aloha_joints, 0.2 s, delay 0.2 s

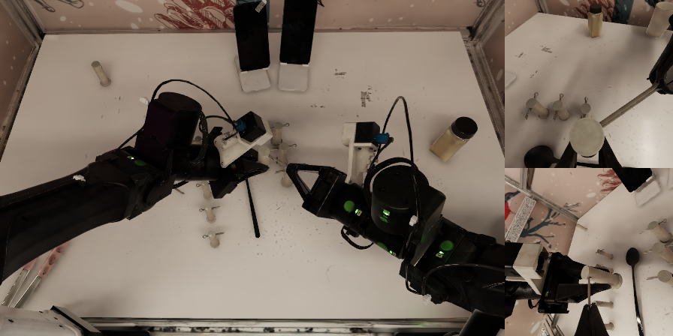R joints 46 68 27 24 0 57, 258 -32 189, 65 70 -30, 21 -55 -81, 3. L joints -29 89 45 6 37 25, 299 23 136, 26 -82 -51, -96 -30 0, 19. Camera 9 30 700, 44 1 -90, 1 -100 -1
[-0.508, 1.558, 0.781, 0.113, 0.638, 0.445, 0.21, 0.802, 1.188, 0.464, 0.425, -0.005, 1.001, 0.03]

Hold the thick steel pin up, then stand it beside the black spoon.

[-0.507, 1.559, 0.782, 0.109, 0.641, 0.446, 0.00, 0.801, 1.402, 0.278, 1.032, 0.000, 1.007, 0.00]
